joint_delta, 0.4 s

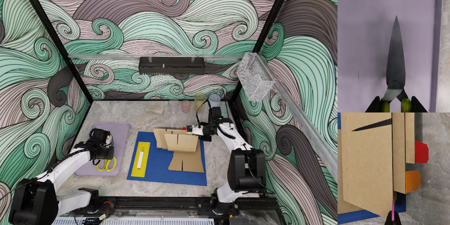R joints 2 91 65 -44 -23 -84, 347 -228 126, 32 40 -86, 95 -6 32, 1. L joints -7 69 38 -39 -5 -8, 248 284 71, 35 4 -94, 1 -100 -4, 34. Camera -127 -68 887, 65 1 -76, 1 -100 0

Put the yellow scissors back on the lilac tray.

R500500500500500500499 L626564515587580646486
